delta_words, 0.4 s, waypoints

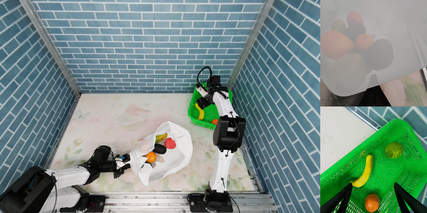R 296 746 666, 1 87 50, 84 -27 46, 87. L -147 845 287, 81 55 20, 23 2 -97, 0. Camera 880, 1 77 64, 100 -1 0

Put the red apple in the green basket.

R left 94 up 38 near 97 tipnear 4 ccw 20 tipright 4 open 1 L left 5 down 9 near 4 tipnear 2 ccw 1 tipleft 2
